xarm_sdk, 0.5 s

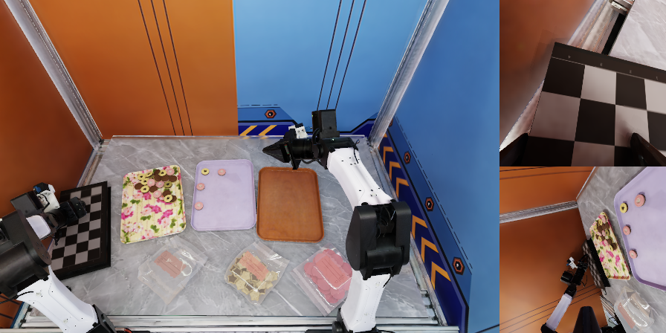R 457 -114 258, 32 87 -38, -23 -32 -92, 0. L 390 546 41, 71 15 -68, 40 -89 22, 89. Camera -128 -62 881, 64 0 -77, 0 -100 -1
right.set_servo_cartesian([457.2, -113.8, 258.5, -112.6, 5.6, -22.8])
right.set_gripper_position(0)
left.set_servo_cartesian([389.9, 545.7, 41.5, 162.4, -44.1, 36.6])
left.set_gripper_position(805)

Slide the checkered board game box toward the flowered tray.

right.set_servo_cartesian([457.1, -113.7, 258.5, -112.5, 5.6, -22.7])
left.set_servo_cartesian([400.7, 531.2, 43.5, 164.0, -45.5, 29.5])
left.set_gripper_position(803)
